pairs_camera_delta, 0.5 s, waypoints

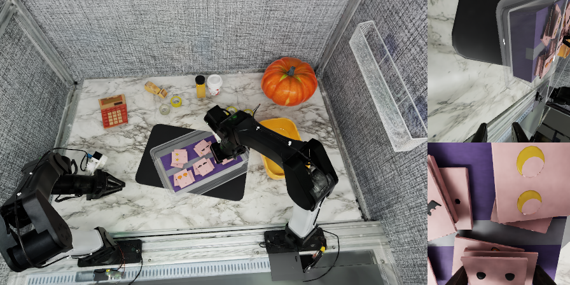R 44 49 897, -6 39 92, 91 -36 21, 55. L -311 145 816, 75 16 65, 62 -50 -60, 24. Camera 889, 0 -48 -88

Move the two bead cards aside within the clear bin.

R: position x=+1 y=-17 z=-30 rotation rx=+1.0 ry=+0.2 rz=+0.5 grip=-5 | L: rotation rx=+0.0 ry=+0.1 rz=+0.1 grip=+1
